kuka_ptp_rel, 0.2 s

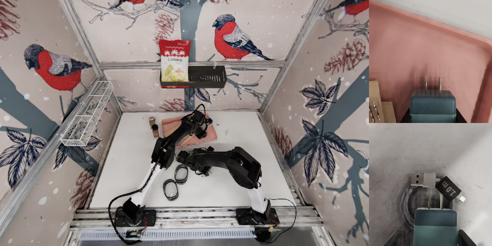R joints 55 120 79 -57 35 100, 276 -70 24, 41 -41 -82, -68 -73 2, 56. L joints -33 155 143 -47 14 23, 500 -77 26, 27 -46 -85, -86 -51 0, 39. Camera -122 56 887, 65 0 -76, -1 -100 -1

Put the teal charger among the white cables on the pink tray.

R: PTP_REL {A1 -0.06, A2 -0.27, A3 -0.17, A4 0.33, A5 -0.12, A6 -0.37}
R: GRIP(50.7)
L: PTP_REL {A1 -0.01, A2 0.31, A3 0.23, A4 -0.19, A5 -0.08, A6 -0.01}
L: GRIP(35.4)
